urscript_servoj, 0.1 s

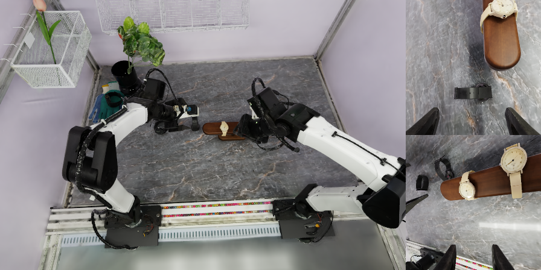R joints 38 74 62 -48 -7 55, 238 -90 172, 31 41 -86, -18 -86 -48, 40. L joints -18 96 63 -26 32 73, 348 100 108, 23 -64 -73, -94 4 -33, 74. Camera -110 40 841, 46 0 -89, -4 -100 -2
servoj([0.6685, 1.2861, 1.0808, -0.8426, -0.1262, 0.9578]) # right
rq_move(142) # right
servoj([-0.3080, 1.6821, 1.0927, -0.4570, 0.5647, 1.2725]) # left
rq_move(46) # left

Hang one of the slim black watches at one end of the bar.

servoj([0.7582, 1.0556, 0.8748, -0.5470, -0.2037, 1.2815]) # right
rq_move(146) # right
servoj([-0.2863, 1.7502, 1.2444, -0.7310, 0.3194, 1.4061]) # left
rq_move(43) # left
